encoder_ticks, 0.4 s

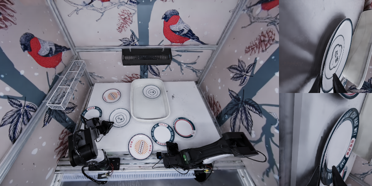R joints 95 68 17 -26 49 -17, 111 -134 25, 73 19 -66, 64 18 75, 21. L joints 25 82 17 8 49 -42, 273 288 26, 63 -53 -58, 44 -37 82, 21. Camera -128 69 889, 64 -1 -77, -2 -100 -1
3126,2821,2236,1749,2602,1857,21,2328,2979,2245,2138,2602,1576,21

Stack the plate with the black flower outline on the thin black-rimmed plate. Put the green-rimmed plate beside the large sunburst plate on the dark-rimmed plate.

3139,2841,2235,1748,2594,1880,0,2335,2980,2234,2133,2595,1582,0
